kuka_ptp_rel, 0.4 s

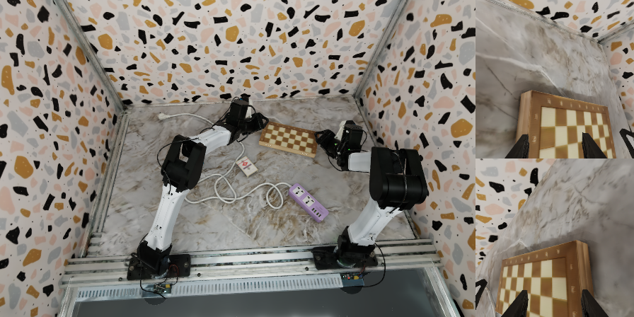R joints -9 101 42 25 -19 43, 447 -314 72, 83 21 -52, -27 -66 -70, 50. L joints -31 141 107 1 19 -42, 538 -83 81, 53 -69 -50, -23 -68 70, 47. Camera -155 40 879, 54 -1 -84, -5 -100 -2

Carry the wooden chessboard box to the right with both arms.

R: PTP_REL {A1 0.09, A2 0.01, A3 -0.04, A4 0.09, A5 0.05, A6 0.03}
R: GRIP(49.1)
L: PTP_REL {A1 0.02, A2 0.06, A3 0.11, A4 -0.03, A5 0.02, A6 0.02}
L: GRIP(46.1)
